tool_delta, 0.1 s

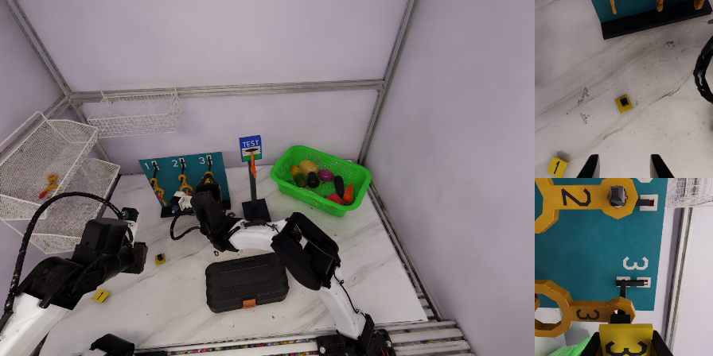R -195 593 562, -19 4 98, -2 -100 4, 31. L -353 609 328, -8 76 65, 99 14 -4, 33. Camera 822, -1 72 70, 100 1 0

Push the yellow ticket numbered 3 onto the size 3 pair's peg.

R500500500500500500469 L500500500500500500501
